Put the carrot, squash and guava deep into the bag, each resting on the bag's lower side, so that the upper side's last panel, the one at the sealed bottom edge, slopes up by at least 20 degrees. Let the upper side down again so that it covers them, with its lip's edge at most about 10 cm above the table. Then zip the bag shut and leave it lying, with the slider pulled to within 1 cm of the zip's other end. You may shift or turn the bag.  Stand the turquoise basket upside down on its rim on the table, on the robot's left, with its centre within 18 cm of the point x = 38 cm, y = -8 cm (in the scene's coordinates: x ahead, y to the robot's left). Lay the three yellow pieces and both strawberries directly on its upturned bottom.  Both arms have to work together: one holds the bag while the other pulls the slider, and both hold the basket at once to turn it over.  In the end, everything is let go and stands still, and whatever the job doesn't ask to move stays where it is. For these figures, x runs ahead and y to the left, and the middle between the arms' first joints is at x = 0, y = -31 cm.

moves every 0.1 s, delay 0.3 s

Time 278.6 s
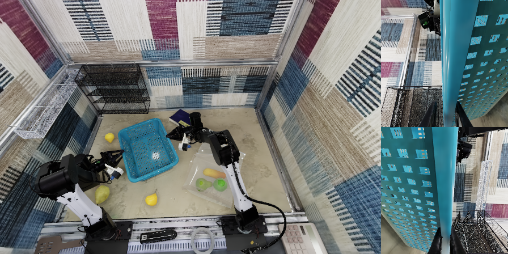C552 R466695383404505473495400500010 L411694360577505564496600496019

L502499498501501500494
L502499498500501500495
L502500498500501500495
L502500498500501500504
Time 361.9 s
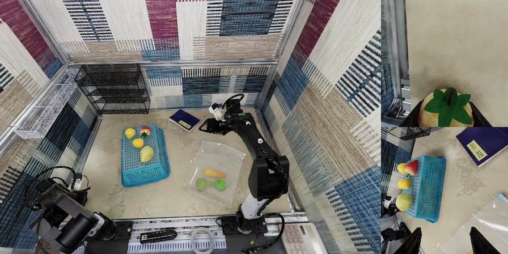C552 R517667377428563528569565532060 L364716303481596518598518511053

L537443509497515496500
L555457516496518493500
L558472518495517493500
L550479515495511495500
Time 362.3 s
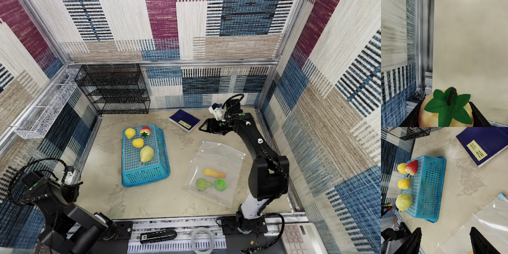C552 R517667377428563528569565532060 L364693306476594523597524506053

L540484513496506497500
L525488508497501498500
L523486510498501499500
L524484514498502500500
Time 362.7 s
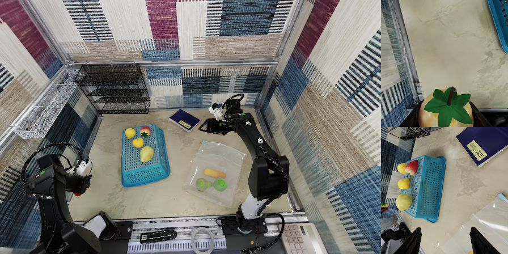C552 R517667377428563528569565532060 L380686313485596525597519484053

L531482521499506500500
L522486515
L520487514499501501500
L523486516499503501500
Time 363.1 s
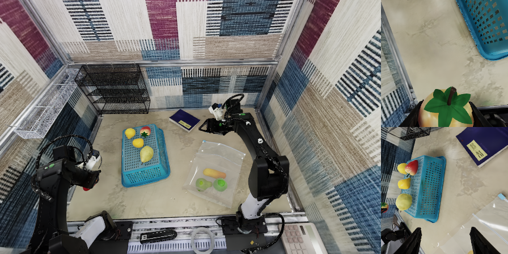C552 R517667377428563528569565532060 L392682319489596525595518474053

L530483522499506501500
L521486517499503501500
L521486516499502501500
L523486517499503501500
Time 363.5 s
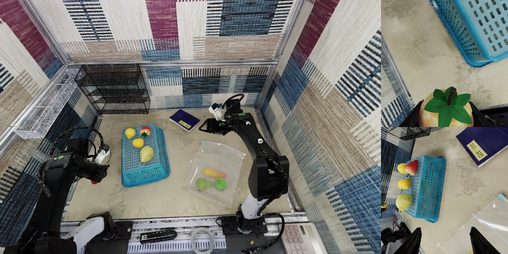C552 R517667377428563528569565532060 L399679324491596525593517468053

L530483522500506501500
L522487517500504501500
L522488516500504501500
L524488518499505502500
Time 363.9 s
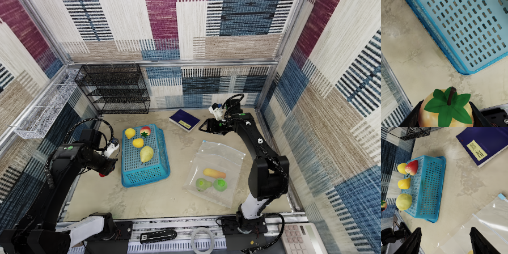C552 R517667377428563528569565532060 L408675331493596526591517461053

L532487523499508502500
L523490518500505502500
L517506515500505502500
L515518515500506502500
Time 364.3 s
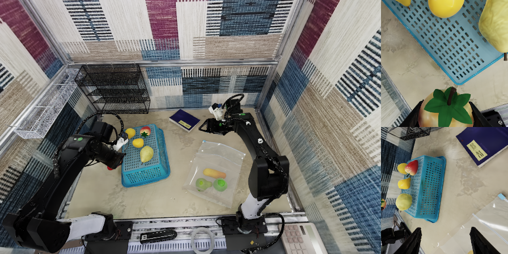C552 R517667377428563528569565532060 L417672337496596526587516454053

L518526519500508502500
L514524516500507502500
L507523513501505501500
L503520510502503501500
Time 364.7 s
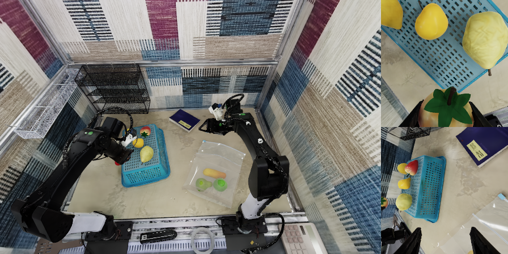C552 R517667377428563528569565532060 L424673341497597526584516448053

L502521508
L501518508
L501515508
L501513507
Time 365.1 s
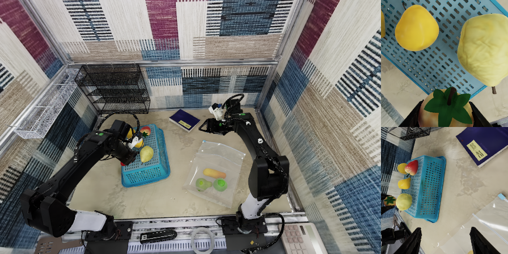C552 R517667377428563528569565532060 L426682344498597525582516445053

L501512506
L500512505
L500512505
L500513504
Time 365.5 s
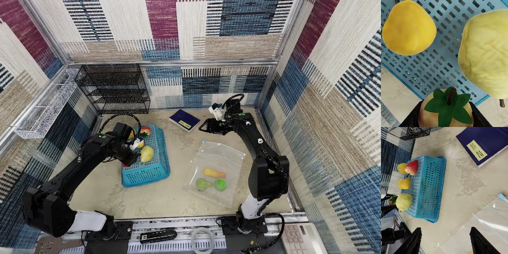C552 R517667377428563528569565532060 L426685345498597526582517445053

L500511504
L500508504
L499505504
L499504503499502501519
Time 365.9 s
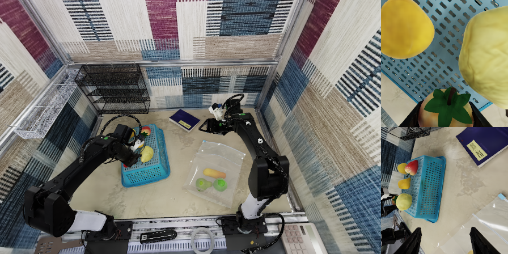C552 R517667377428563528569565532060 L427688345498596526582517445053

L499504502499502501519
L500504501499502501513
L500503501
L500502500
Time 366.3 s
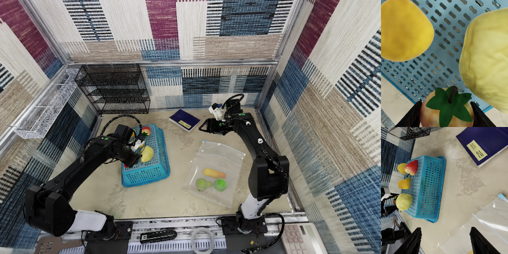C552 R517667377428563528569565532060 L427689346498596527582517445065

hold
hold
hold
hold
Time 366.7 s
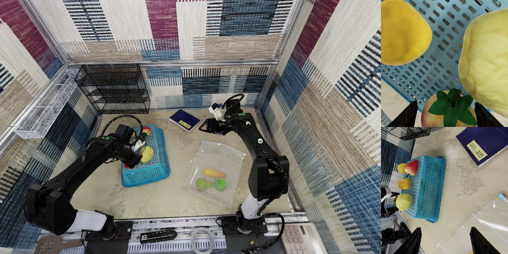C552 R517667377428563528569565532060 L427689346498596526581517443071

hold
L500478498
L500455496
L500444496504495496500
L498445496508489491500
L495456489507484488507
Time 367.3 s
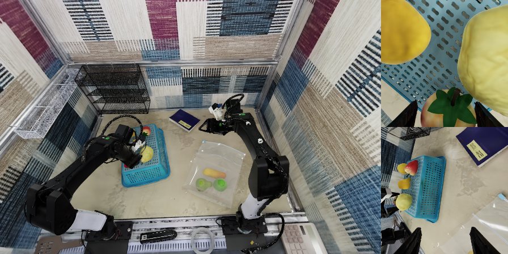C552 R517667377428563528569565532060 L427686346498597526580517443071

L495456489508482486507
L495451495511480484511
L495450497513480483507
L494451497513480482511
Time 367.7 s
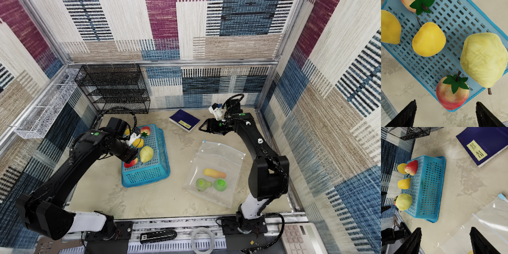C552 R517667377428563528569565532060 L426674346501595532585516450076

L493451498513480482507
L496462498510485486500
L499474499507491490500
L502485498504495494500
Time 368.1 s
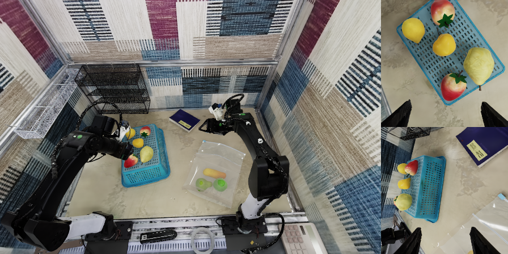C552 R517667377428563528569565532060 L424662345507590544594508468089

L501488499503497496500
L501488499503497496500
L501488499503498497500
L500488499503498497500
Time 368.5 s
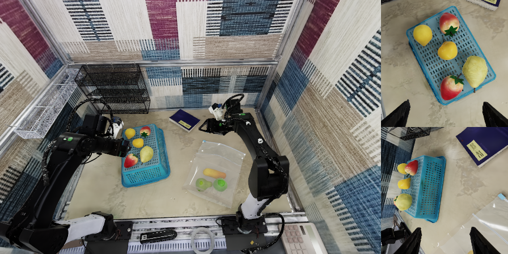C552 R517667377428563528569565532060 L424657345509587549597503477090

L500490499503499498500
L500494499
hold
hold
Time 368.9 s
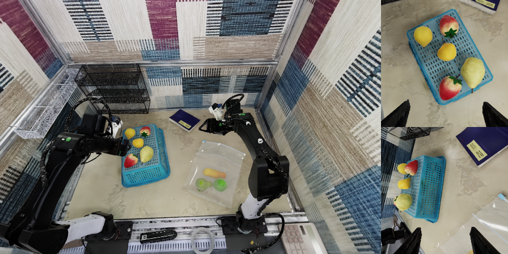C552 R517667377428563528569565532060 L424654345510586551598501479090

hold
hold
hold
hold
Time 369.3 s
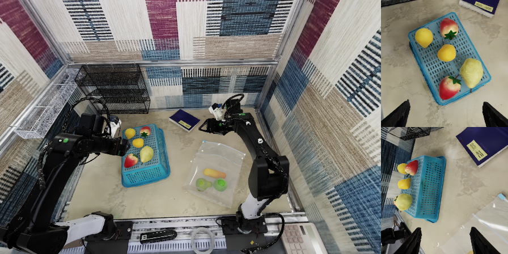C552 R517667377428563528569565532060 L424654345511585551598500479090

hold
hold
hold
hold
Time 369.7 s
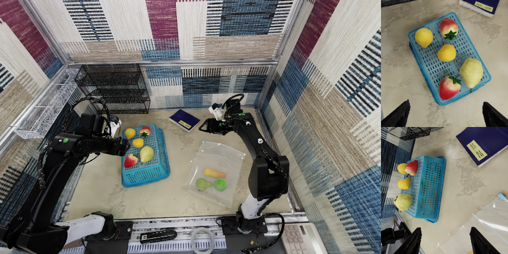C552 R517667377428563528569565532060 L424654345511585551598500479090

hold
hold
hold
hold
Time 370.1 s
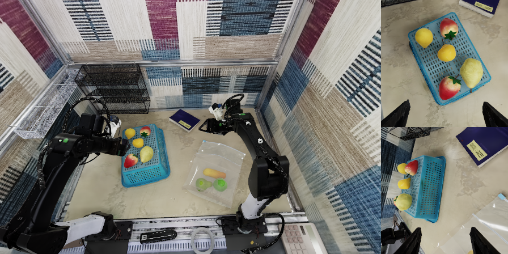C552 R517667377428563528569565532060 L424654345511585551598500479090

hold
hold
hold
hold
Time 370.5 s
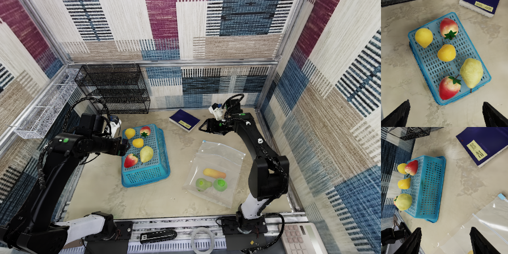C552 R517667377428563528569565532060 L424654345511585551598500479090

done
